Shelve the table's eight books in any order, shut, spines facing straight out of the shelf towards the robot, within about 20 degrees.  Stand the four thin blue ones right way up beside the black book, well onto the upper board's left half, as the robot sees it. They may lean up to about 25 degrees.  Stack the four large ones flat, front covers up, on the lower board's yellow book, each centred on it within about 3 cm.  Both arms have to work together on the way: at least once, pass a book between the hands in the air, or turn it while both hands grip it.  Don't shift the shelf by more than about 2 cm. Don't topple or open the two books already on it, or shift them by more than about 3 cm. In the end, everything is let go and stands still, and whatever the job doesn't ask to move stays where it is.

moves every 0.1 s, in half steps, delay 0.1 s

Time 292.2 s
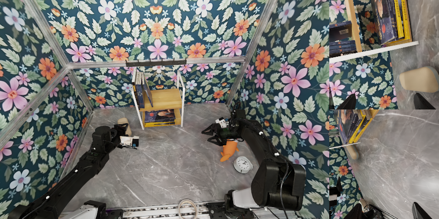C546 R549663356430565529560576473060 L443657364530540587487592462069

hold
hold
hold
hold
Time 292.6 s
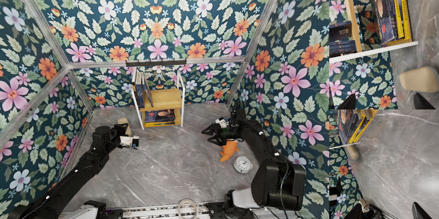C546 R549663356430565529560576473060 L443657364530540587487592462069

hold
hold
hold
hold
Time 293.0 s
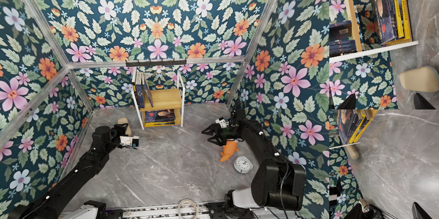C546 R549663356430565529560576473060 L443657364529540587487592462069

done
